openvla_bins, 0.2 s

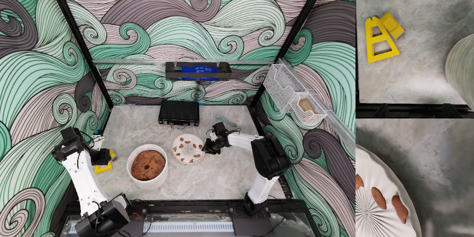R 170 202 950, -49 47 74, 84 47 26, 26. L -345 185 696, 0 35 94, 100 -3 1, 55. Camera 885, 1 -64 -77

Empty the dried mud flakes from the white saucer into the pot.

128 129 128 128 128 128 69 128 128 128 128 128 128 152
